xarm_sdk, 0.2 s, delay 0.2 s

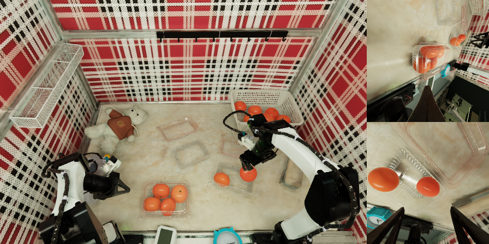R 275 -241 131, 1 0 -100, 45 -89 0, 87. L 158 267 154, 7 -69 -72, 8 -71 69, 0. Camera -120 55 890, 64 0 -77, -1 -100 0
right.set_servo_cartesian([274.9, -240.6, 131.2, 179.9, -0.6, 27.1])
right.set_gripper_position(785)
left.set_servo_cartesian([158.3, 266.9, 153.5, 136.0, 0.4, 6.2])
left.set_gripper_position(0)

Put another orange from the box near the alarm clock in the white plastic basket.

right.set_servo_cartesian([269.0, -240.4, 126.3, 179.9, 0.5, 27.5])
right.set_gripper_position(794)
left.set_servo_cartesian([158.2, 267.0, 153.5, 136.0, 0.5, 6.1])
